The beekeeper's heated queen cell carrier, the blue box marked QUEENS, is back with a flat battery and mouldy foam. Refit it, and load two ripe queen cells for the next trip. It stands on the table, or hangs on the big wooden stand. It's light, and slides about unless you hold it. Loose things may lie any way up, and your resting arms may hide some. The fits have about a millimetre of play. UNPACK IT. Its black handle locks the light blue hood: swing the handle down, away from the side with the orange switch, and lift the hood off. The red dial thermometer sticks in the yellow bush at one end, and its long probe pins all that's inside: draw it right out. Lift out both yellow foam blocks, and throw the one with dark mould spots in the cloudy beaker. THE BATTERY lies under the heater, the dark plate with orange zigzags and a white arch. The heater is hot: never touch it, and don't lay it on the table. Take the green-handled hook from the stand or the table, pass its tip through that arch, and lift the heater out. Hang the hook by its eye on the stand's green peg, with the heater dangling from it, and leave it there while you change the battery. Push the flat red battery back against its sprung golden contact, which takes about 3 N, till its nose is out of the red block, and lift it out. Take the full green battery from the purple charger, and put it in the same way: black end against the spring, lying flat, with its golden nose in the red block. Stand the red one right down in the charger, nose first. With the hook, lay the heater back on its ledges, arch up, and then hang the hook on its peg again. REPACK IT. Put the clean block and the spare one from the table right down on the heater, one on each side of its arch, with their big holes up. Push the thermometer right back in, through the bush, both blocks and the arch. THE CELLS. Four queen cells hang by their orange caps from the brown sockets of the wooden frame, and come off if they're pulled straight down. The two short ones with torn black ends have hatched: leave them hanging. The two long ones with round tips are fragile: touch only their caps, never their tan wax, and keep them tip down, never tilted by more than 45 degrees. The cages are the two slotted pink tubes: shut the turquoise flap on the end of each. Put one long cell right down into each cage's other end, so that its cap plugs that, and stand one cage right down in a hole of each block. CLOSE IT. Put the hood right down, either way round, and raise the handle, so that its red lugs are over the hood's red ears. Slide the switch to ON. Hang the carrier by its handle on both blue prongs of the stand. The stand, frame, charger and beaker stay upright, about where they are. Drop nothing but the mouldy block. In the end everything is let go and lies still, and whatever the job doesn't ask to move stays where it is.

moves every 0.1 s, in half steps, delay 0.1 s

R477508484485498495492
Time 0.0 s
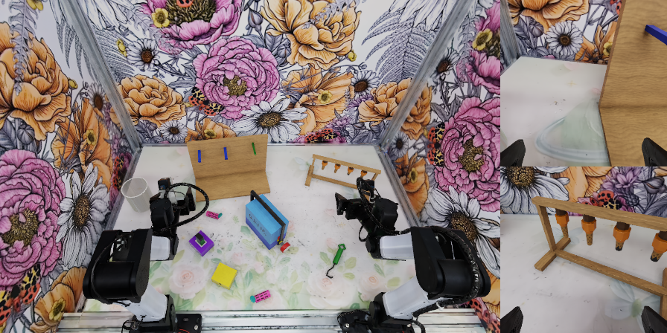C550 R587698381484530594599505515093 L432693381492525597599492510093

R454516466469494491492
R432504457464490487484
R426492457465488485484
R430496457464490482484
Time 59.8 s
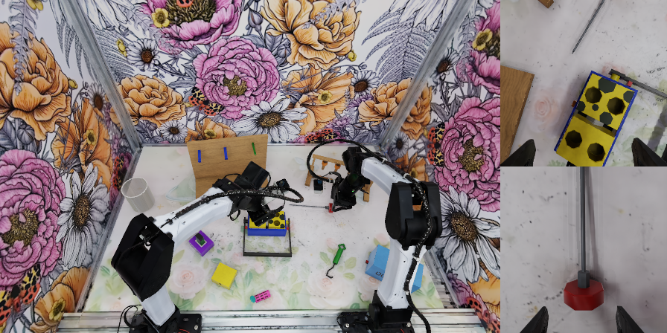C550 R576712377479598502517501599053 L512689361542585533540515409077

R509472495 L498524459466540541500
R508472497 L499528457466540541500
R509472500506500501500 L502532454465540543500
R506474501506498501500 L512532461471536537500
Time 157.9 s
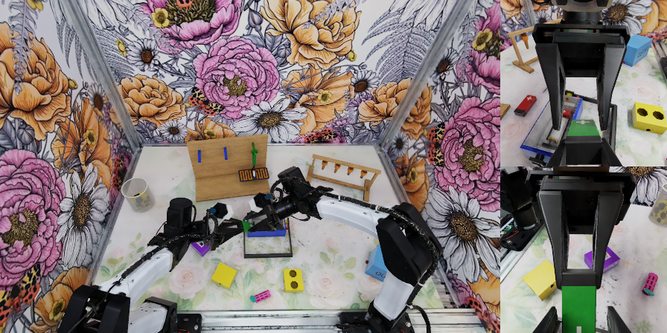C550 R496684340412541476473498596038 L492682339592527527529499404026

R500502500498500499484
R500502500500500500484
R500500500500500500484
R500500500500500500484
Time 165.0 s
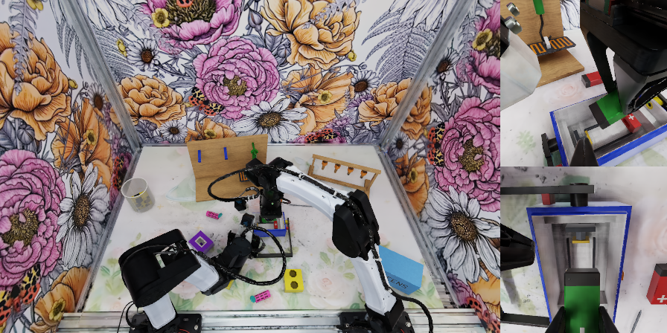C550 R515706359500600501499499600025 L501705352533532589594501465000

R495530511502498505490 L503516504501498494500
R494530508 L501510503504498493500
R495528506500498504490 L500510504504498491500
R494516508 L499518502502498496500
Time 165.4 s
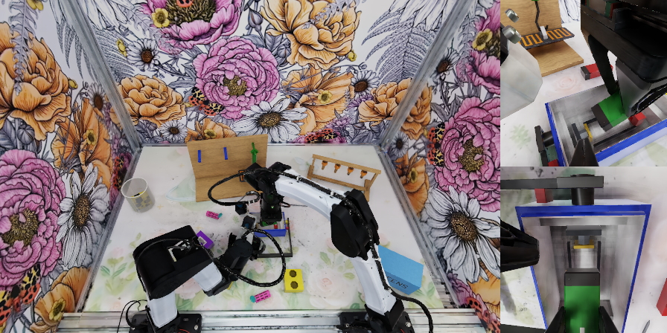C550 R516711358502600500499500600025 L501708353533532589594501465000

R490504511502498505490 L497530496497498501500
R490498511504498506490 L496532496496498504500
R491496509502498505490 L494532495493498505500
R494496508502498505490 L492532494492500507500
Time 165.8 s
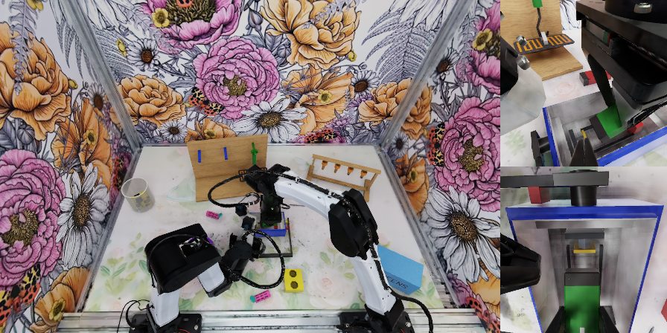C550 R516713358502600500498500600025 L502708353534528590594498466000

R494496508502498505490 L490532493491500509500
R491502509502498505490 L490532493491500509500
R491510509504498506490 L490532493490500511500
R494514508 L490532493490500511500
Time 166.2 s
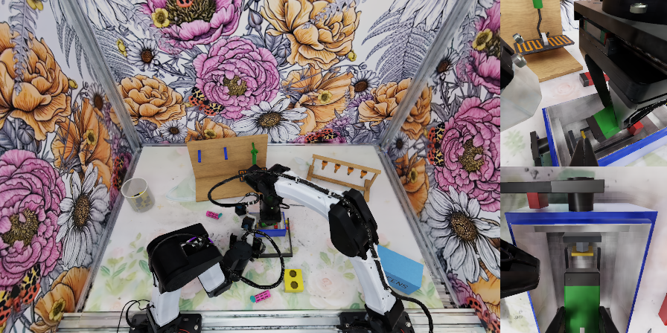C550 R515713359500600501498499600025 L502708354534527590594498466000

R497520505 L490530493490500511500
R501520503 L492528494491500509500
R502520501497500501490 L492528494493500510500
R503516499 L492528494493500510500
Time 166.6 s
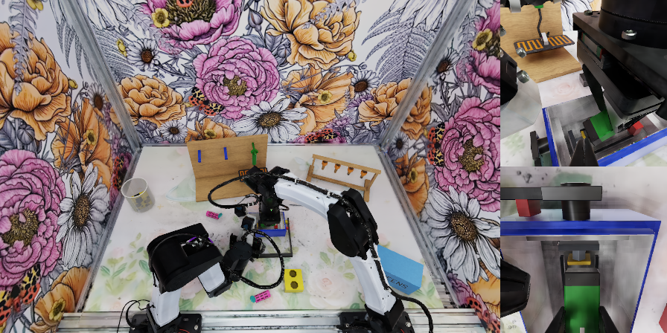C550 R514715359499600502497498600025 L502708354534527590594497466000

R502508501 L492526494493500510500
R494502499 L492526494493500510500
R488500496 L492526494493500510500
R479500498 L492526494493500510500
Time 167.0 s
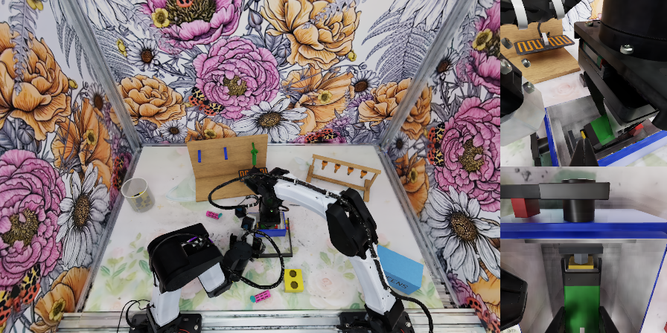C550 R515717359499600501497499600025 L502708354533527590594497466000

R472496502502500505490 L492526494493500510500
R471494504502500505490 L492526494493500510500
R471494506504500511490 L492526494493500510500
R466494510504500515490 L492526494493500510500
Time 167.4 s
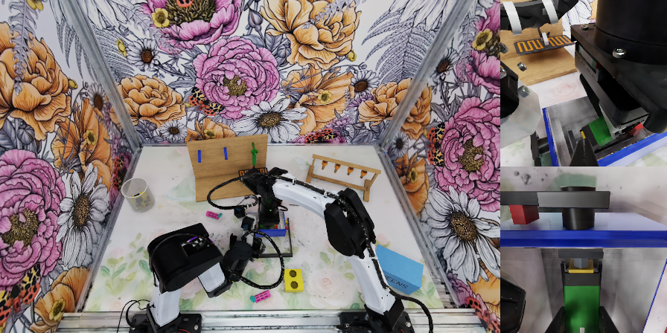C550 R514717359500600500497500600025 L502708354533527590594497466000

R464494509505500518490 L492526494493500510500
R468496506503500521490 L492526494492500512500
R474500503502502523490 L492526494493500510500
R475500501502502523490 L492528494492500512500
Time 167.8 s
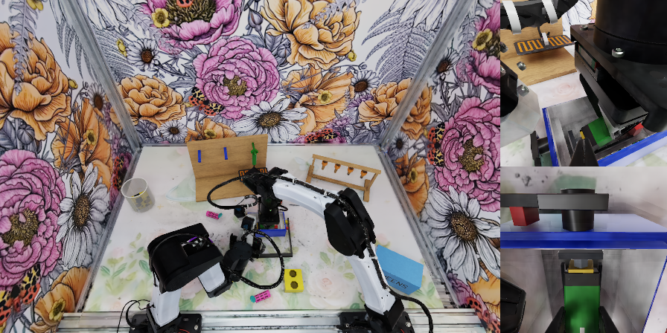C550 R514717359498600499497501600025 L502708354533527590594497466000

R474500503502500519490 L492526494493500510500
R474498503502500514490 L492526494493500510500
R474498503502500514490 L492526494493500510500
R474498503502500514490 L492526494493500510500
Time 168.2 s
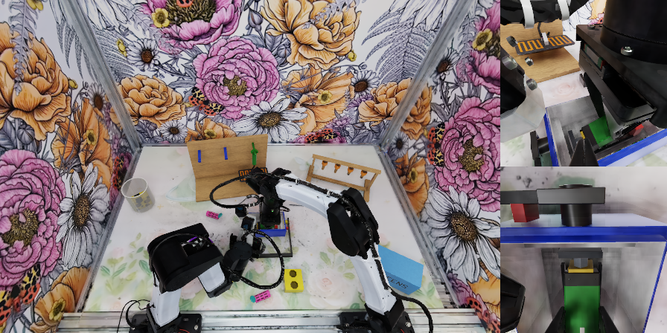C550 R514717359495600499498501600025 L502708354533527590594497466000

R474498503503500513490 L492526494492500512500
R474498503503498513490 L492526494493500510500
R474498503504498511490 L492528494492500512500
R476498504504498511490 L492526494492500512500
